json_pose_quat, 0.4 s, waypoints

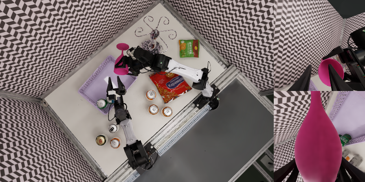R 470 47 303, 47 73 -51, -52 -24 -82, 81. L 450 115 333, 78 -49 39, -58 -79 17, 40. Camera 210 164 1382, 10 -9 -99, -66 -75 0
{"right": {"position": [0.470, 0.047, 0.303], "rotation": [0.492, -0.785, 0.371, -0.064], "gripper": 0.081}, "left": {"position": [0.450, 0.115, 0.333], "rotation": [0.304, 0.544, -0.101, 0.776], "gripper": 0.040}}

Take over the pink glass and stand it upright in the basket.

{"right": {"position": [0.468, 0.048, 0.312], "rotation": [0.501, -0.784, 0.361, -0.062], "gripper": 0.075}, "left": {"position": [0.448, 0.110, 0.338], "rotation": [0.313, 0.538, -0.114, 0.774]}}
